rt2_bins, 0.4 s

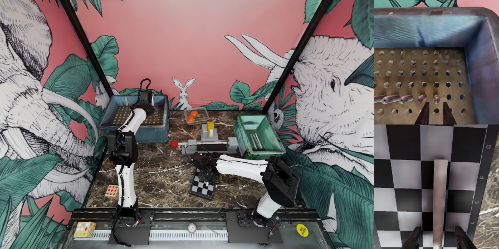R 183 -73 52, 13 -5 -99, -25 -97 1, 42. L 594 270 166, 70 1 -71, 1 -100 0, 17. Camera -120 43 879, 64 0 -77, 0 -100 0

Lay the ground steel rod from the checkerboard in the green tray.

0 129 129 128 127 128 128 255 128 128 128 128 128 128 206
